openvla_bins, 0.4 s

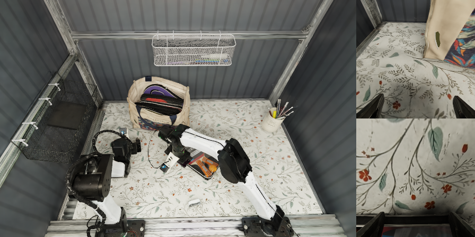R 1 216 937, -1 63 78, -77 -51 40, 85. L -269 117 975, -13 -42 90, 99 -7 11, 91. Camera 893, -1 -63 -78

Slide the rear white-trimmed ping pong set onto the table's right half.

128 128 127 128 127 128 238 128 128 128 128 128 128 255
